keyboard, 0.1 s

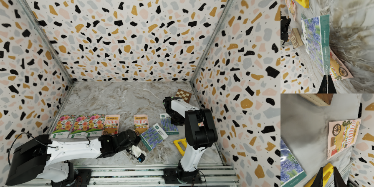R 306 735 345, 63 77 -11, 77 -64 -9, 18. L 4 707 236, 59 68 42, -56 73 -39, 2. Camera 797, 1 77 64, 100 -1 0

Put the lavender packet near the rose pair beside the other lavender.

R> d9 f4 s1 e1 j1 L> d7 w2 q4 x2
